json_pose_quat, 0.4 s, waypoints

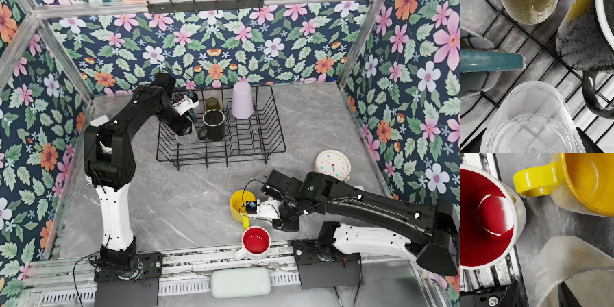R 82 -153 100, 4 22 -98, 99 -16 1, 36. L 468 135 102, 24 -28 -93, -77 -63 -1, 72. Camera -162 -8 885, 53 -3 -85, -8 -100 -2
{"right": {"position": [0.082, -0.153, 0.100], "rotation": [0.069, -0.757, -0.644, -0.088], "gripper": 0.036}, "left": {"position": [0.468, 0.135, 0.102], "rotation": [0.076, 0.887, -0.421, 0.173], "gripper": 0.072}}

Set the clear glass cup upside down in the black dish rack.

{"right": {"position": [0.080, -0.154, 0.093], "rotation": [0.067, -0.757, -0.645, -0.084]}, "left": {"position": [0.473, 0.139, 0.098], "rotation": [0.076, 0.888, -0.417, 0.177], "gripper": 0.031}}
